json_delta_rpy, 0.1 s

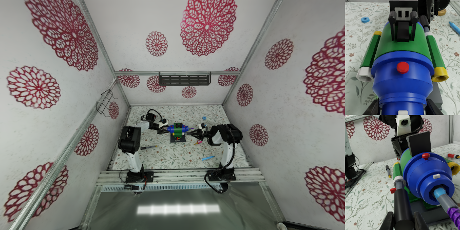R 304 -116 103, 7 100 0, 97 -7 -24, 22. L 350 98 110, 3 -91 -42, -100 -4 0, 51. Camera -137 65 878, 65 -1 -76, -2 -100 0

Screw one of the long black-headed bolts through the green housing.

{"right": {"position": {"x": -0.1, "y": 3.2, "z": 0.1}, "rotation": {"roll": 0.9, "pitch": 11.5, "yaw": 0.1}, "grip": 0.18}, "left": {"grip": 0.11}}
